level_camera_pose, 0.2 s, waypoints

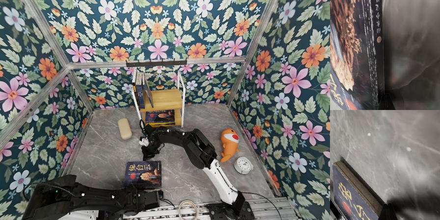R -138 808 375, -50 81 -30, 69 58 42, 0. L -138 808 209, -2 84 54, 1 54 -84, 0. Camera 821, -1 71 70, 100 2 0
R465702344450581470569558542000 L465702302498584554501554416000

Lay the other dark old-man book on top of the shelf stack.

R469707339458584465574554541000 L465698309495575566504566425000
